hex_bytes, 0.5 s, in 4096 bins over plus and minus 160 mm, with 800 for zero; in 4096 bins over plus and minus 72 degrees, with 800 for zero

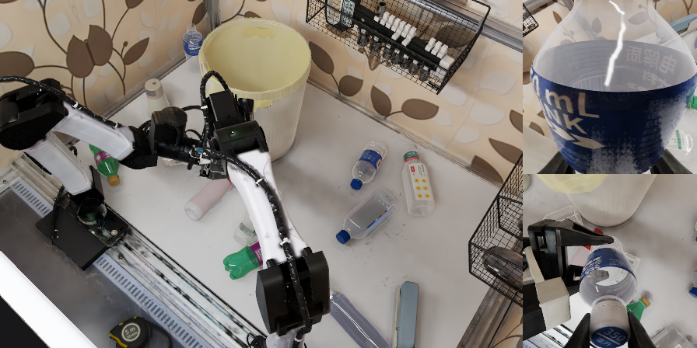R -37 794 584, 4 86 51, 99 3 -13, 28. L -41 889 653, 97 22 -12, -22 52 -83, 58. Camera 1065, 0 82 57, 100 0 0

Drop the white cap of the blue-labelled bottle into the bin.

7FB8197B6804812292FEF7F97FF7FB7FA7F8800D02
